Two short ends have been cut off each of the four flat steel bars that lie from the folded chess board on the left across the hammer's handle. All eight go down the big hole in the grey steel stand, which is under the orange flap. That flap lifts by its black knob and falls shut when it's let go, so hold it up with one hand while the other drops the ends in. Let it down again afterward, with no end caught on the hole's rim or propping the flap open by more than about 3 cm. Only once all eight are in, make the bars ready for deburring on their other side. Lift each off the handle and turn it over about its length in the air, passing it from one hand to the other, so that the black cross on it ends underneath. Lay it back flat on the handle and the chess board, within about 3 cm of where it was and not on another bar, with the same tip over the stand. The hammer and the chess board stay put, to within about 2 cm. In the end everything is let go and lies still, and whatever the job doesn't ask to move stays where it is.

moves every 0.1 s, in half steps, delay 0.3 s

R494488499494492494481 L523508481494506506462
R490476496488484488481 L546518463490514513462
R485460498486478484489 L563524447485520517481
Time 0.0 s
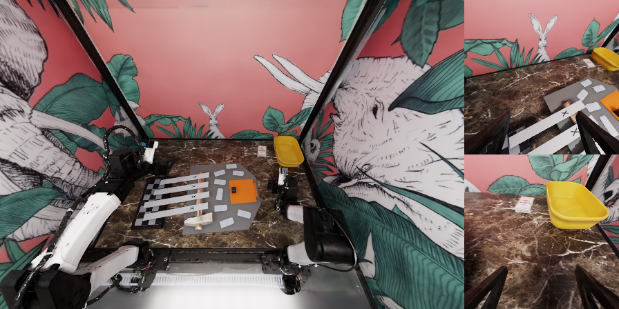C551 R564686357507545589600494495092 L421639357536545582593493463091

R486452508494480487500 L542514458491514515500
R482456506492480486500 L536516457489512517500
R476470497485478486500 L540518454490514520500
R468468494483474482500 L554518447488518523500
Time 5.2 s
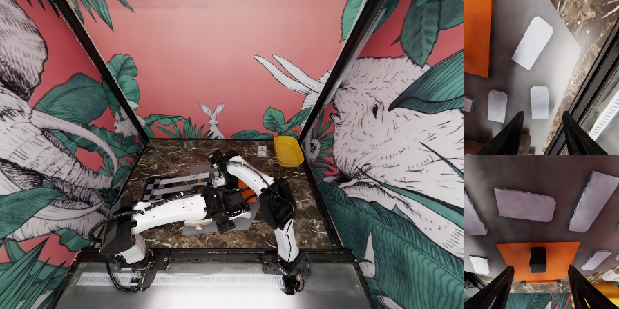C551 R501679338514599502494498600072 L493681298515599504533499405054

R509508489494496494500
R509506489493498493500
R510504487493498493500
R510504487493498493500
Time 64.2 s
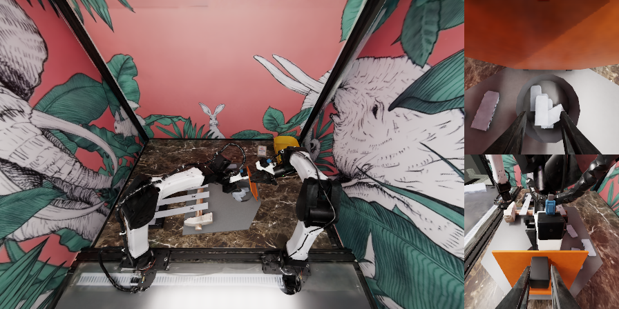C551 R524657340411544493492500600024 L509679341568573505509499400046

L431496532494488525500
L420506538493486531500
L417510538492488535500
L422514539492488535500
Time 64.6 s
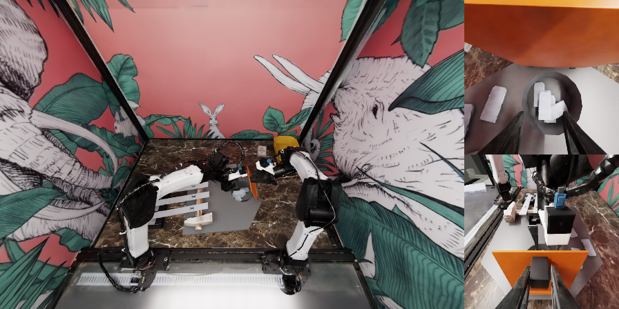C551 R524657340411544493492500600024 L505677345566575506512498401053

L423528541490488539500
L420544542485488543500
L422548539485490543500
L431550540486490541500
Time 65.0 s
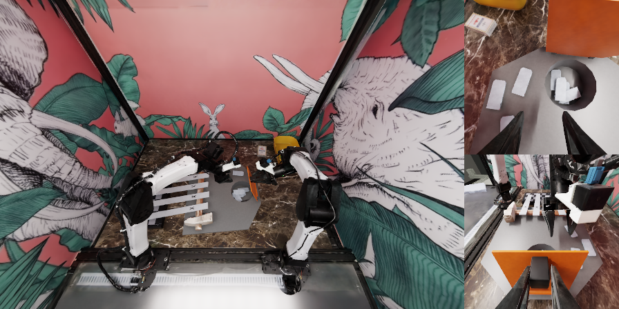C551 R524657340411544493492500600024 L494672355555582512522499403053

L440550536486490538500
L452548532487492537500
L459548521487494532500
L466552502489496526500
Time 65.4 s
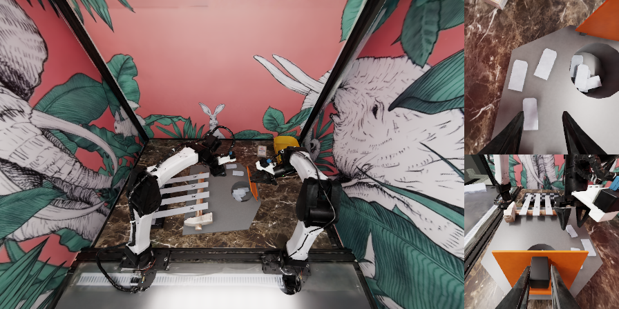C551 R524657340411544493492500600024 L487675364543589513529499404053

L471552489488500519500
L479552485491500515500
L482554487492502514500
L484554488493502512500
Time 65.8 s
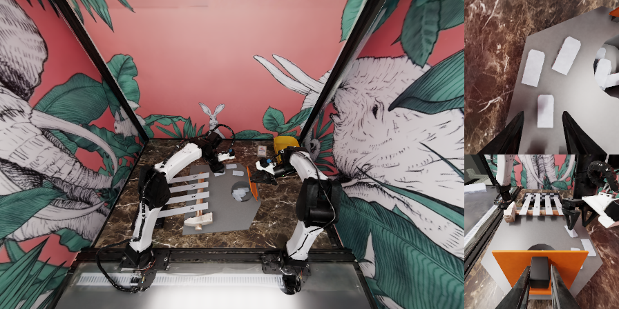C551 R524657340411544493492500600024 L483678370534593512533500406053

L487552490494502510500
L491552492495502509500
L490552494495502509500
L490546494495502509500
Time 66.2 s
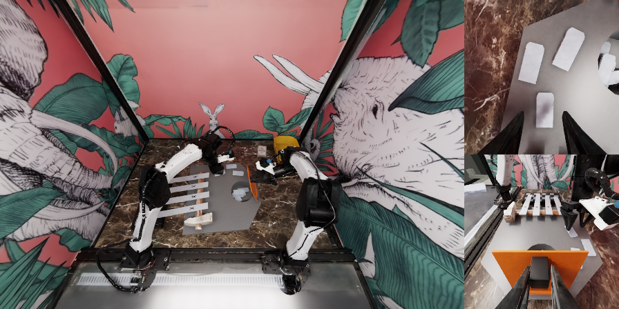C551 R524657340411544493492500600024 L482681369531594511533500406053

L490540494495502509500
L491538492495502509500
L489538491495502509500
L487538490495502509500
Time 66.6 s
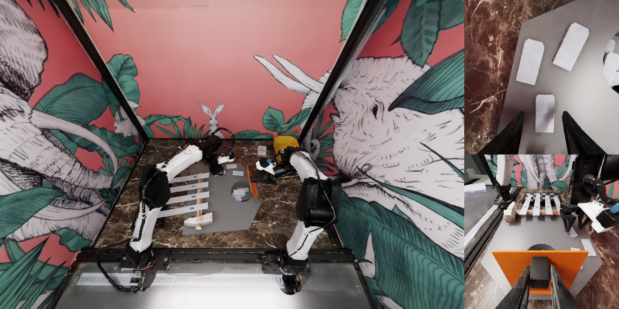C551 R524657340411544493492500600024 L482683369531594511533500406053

L487538490495502509500
L491530492495502509500
L495518497497502505500
L497510498
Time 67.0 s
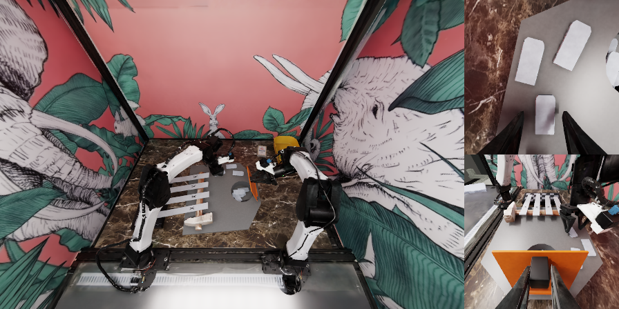C551 R524657340411544493492500600024 L482685368531595510533500406053

L498508496
L498508496
L498508496
L497508498
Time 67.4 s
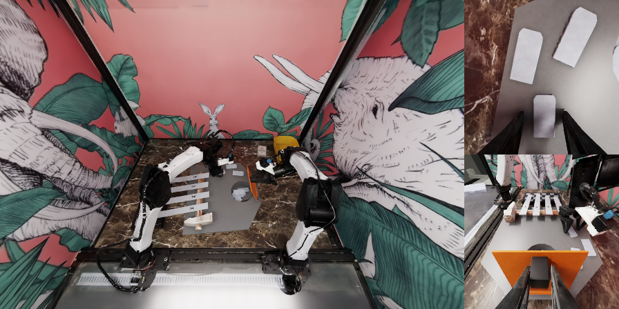C551 R524657340411544493492500600024 L481687368529595509532499405053

L497508498
L497508498
L498508496
L498508496
L498508496
L499508497
L498504499499498502482
L500500500500498500482
L499500497500498500460
L499500497500500500464
L498500496500500500472
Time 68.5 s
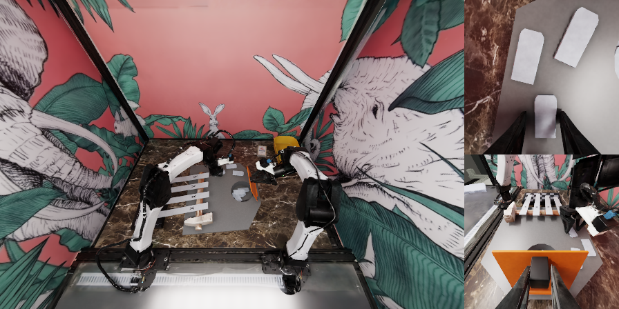C551 R524657340411544493492500600024 L481687368529595510532500405040

L498500496500500500471
L498500496498498499471
L499462494
L498424496
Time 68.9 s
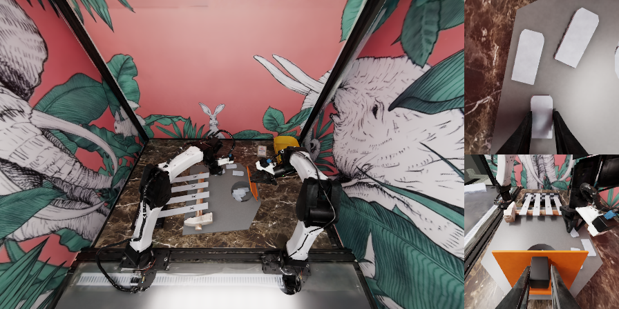C551 R524657340411544493492500600024 L481687369529595510532500405029

L511420471502504489490
L526422446508510476490
L535430432510512469490
L562418435515516460490
L586418438518518455490
L599420446522518450490
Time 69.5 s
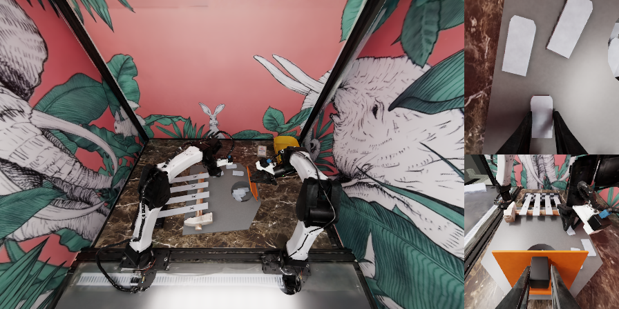C551 R524657340411544493492500600024 L478686361528596504531495405029

L603422448521516447490
L606424450519516446490
L604428454518516448490
L589430466514514455490
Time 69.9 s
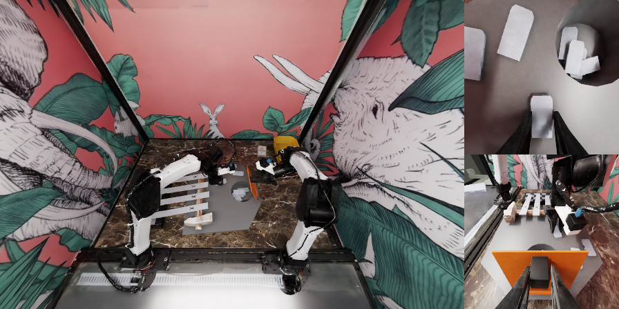C551 R524657340411544493492500600024 L485686351537593504524494403029

L583434472512512458490
L576438476510512461490
L571442473509512463490
L568444474508512465490
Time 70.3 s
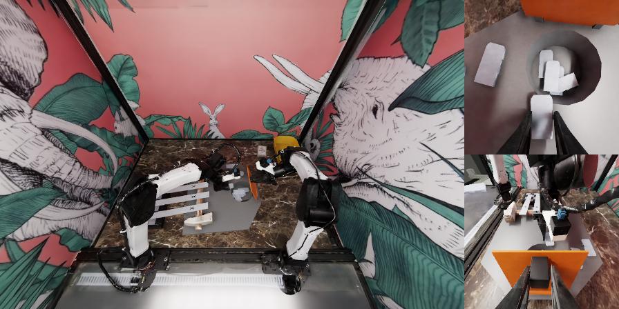C551 R524657340411544493492500600024 L494685344549587506518497402029

L562446472506512468490
L555448473503512472490
L551450475504512474490
L548452476504510474490
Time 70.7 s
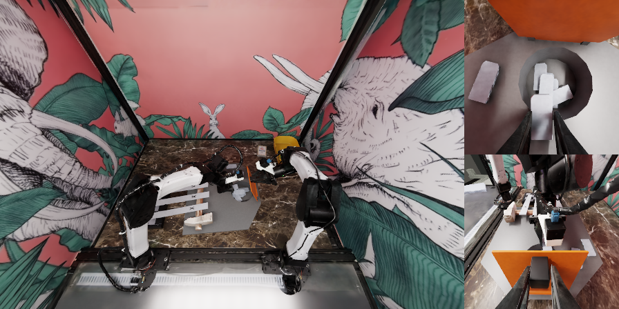C551 R524657340411544493492500600024 L501685342557582507515498401029

L545454476504510474490
L543454477503510476490
L537454478503510480490
L534456479502508482490
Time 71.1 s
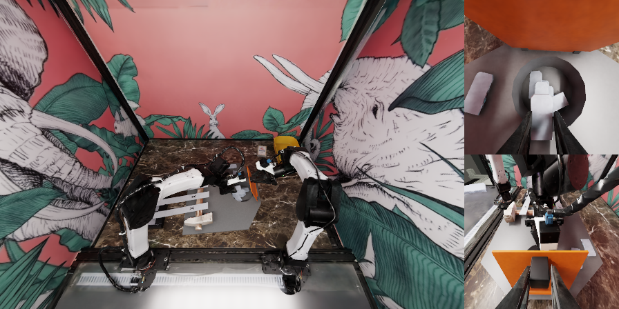C551 R524657340411544493492500600024 L504684341561579507513498401029

L529456483502508482490
L526456488502506485490
L525456487502506485490
L523456489502506485490
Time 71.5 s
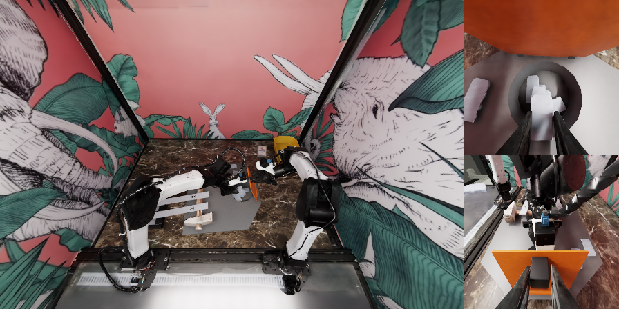C551 R524657340411544493492500600024 L506684339563578506512498401029

L521458492502506485490
L516458501506502487490
L510462506506500490490
L506466509507500493490
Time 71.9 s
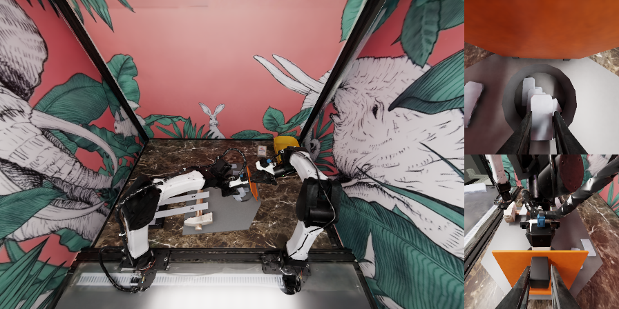C551 R524657340411544493492500600024 L507684337564577504510496401029

L505470508506500494490
L503480507505500496490
L502490504
L502494504
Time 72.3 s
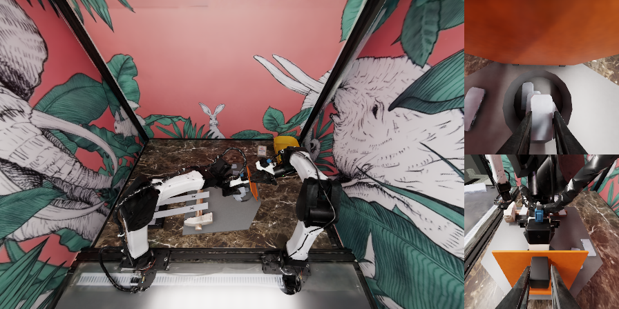C551 R524657340411544493492500600024 L509681337567574504509497400029

L501496503
L501498503
L501498503
L501498503
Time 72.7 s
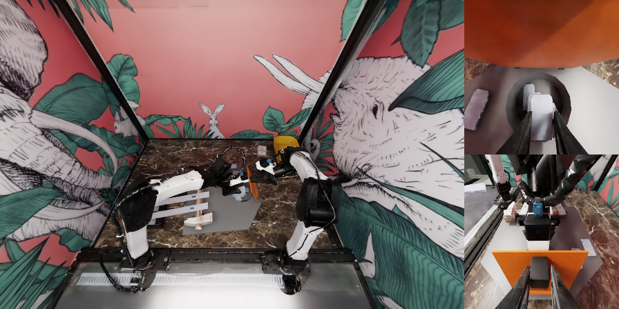C551 R524657340411544493492500600024 L509679337568573504509498400029

L501498503
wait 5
L499500502500500500518
L499500502500500500518
L500500500500500500517
hold
hold
hold
L472496511501504503500
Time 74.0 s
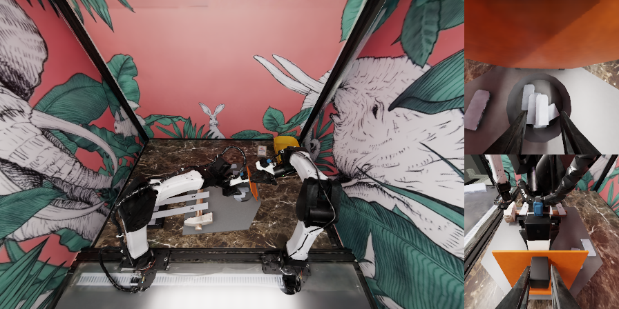C551 R524657340411544493492500600024 L509679337568573505509498400046

L443492519501508503500
L434492520500510504500
L431496535497512505500
L440508543495516509500
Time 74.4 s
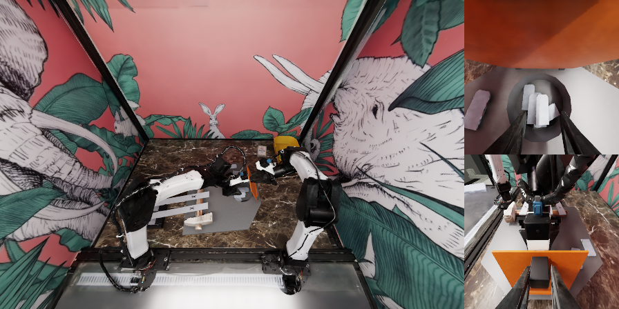C551 R524657340411544493492500600024 L508679338568573505508499400046

L452514539492516509500
L464534546488518512500
L471556548483520516500
L477562540481518516500
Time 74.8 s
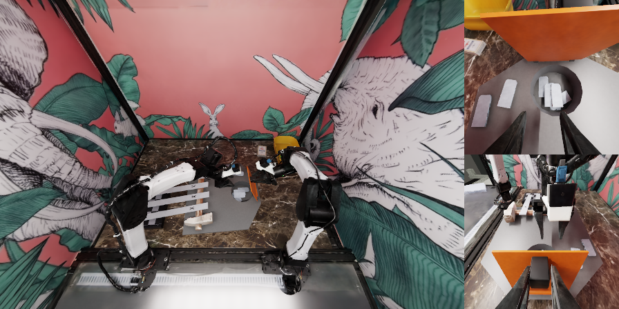C551 R524657340411544493492500600024 L499672348569572507505504400046

L492562540481518516500
L505560538479518515500
L513558532480516513500
L523568509478512512500
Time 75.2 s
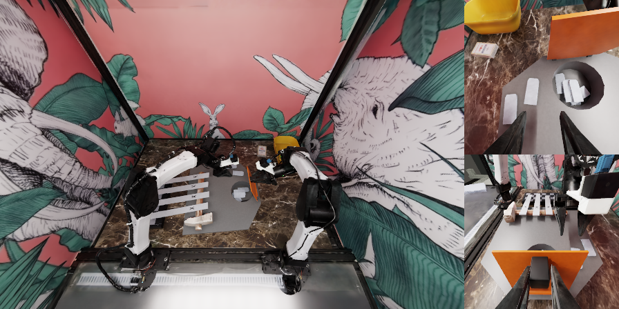C551 R524657340411544493492500600024 L497671362567574504498507400046

L526574488475506513500
L535570482477504511500
L536566480478502510500
L525572475479502511500
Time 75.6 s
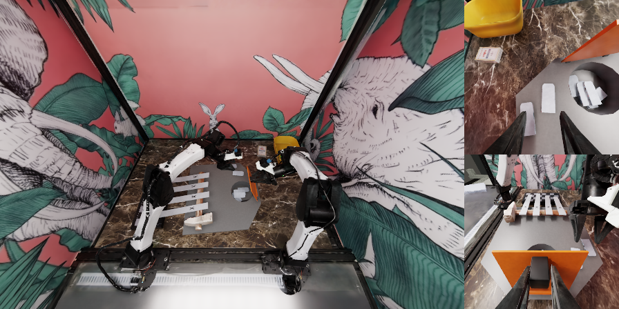C551 R524657340411544492492500600024 L503672370566575501493507401046

L509578477479500511500
L498582480479498511500
L495584485479498511500
L495584485482498510500
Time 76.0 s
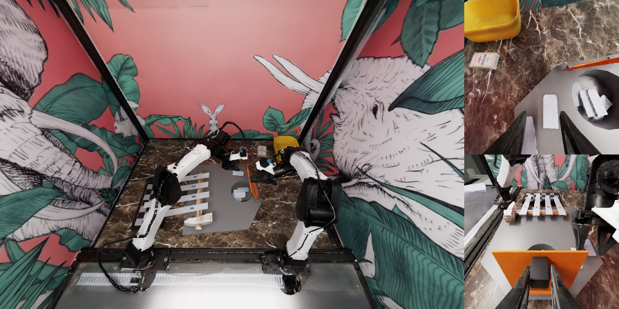C551 R524657340411544492492500600024 L509674369566575498490507401046

L495586485482498510500
L493586484482498510500
L493582489483498508500
L493574489485498509500
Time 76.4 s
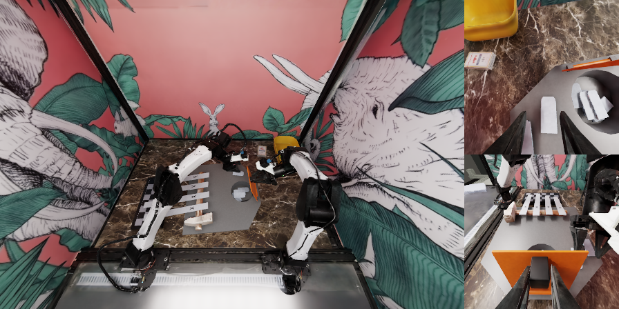C551 R524657340411544492492500600024 L510677369566575498490505401046

L492570486485498509500
L493568484483498508500
L491568485482498510500
L491562485482498510500
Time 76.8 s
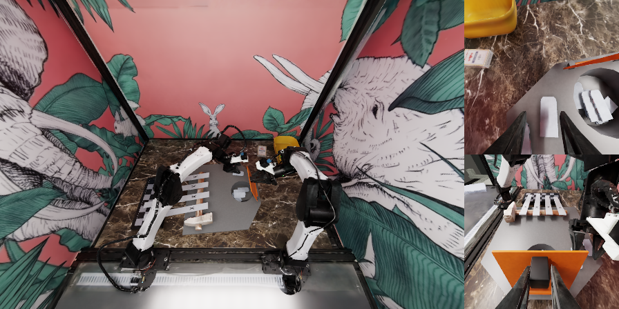C551 R524657340411544492492500600024 L510679369566575498490506401046

L491560485485498509500
L492556486485498509500
L494542487489500507500
L497520493493500503500
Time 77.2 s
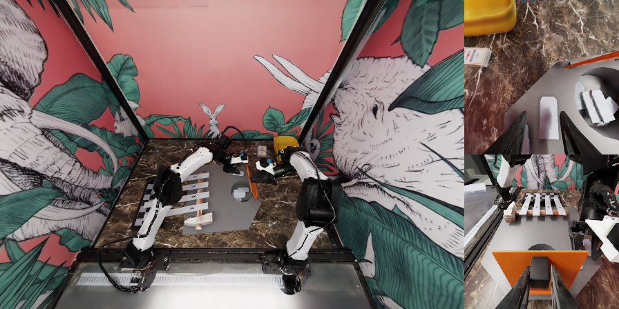C551 R524657340411544492492500600024 L510681369566575497491504401046

L496508495
L496508495
L496508495
L496508495
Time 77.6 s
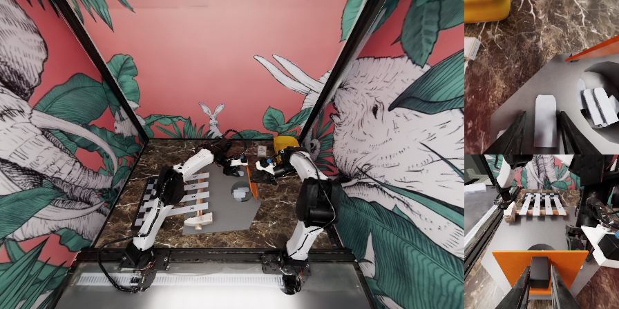C551 R524657340411544492492500600024 L509686368564577494491500400046

L497508493
L497508493
L497508493
L496508495
L498508496
L498506496
L498506499
L497506498
L496506500
L497506498
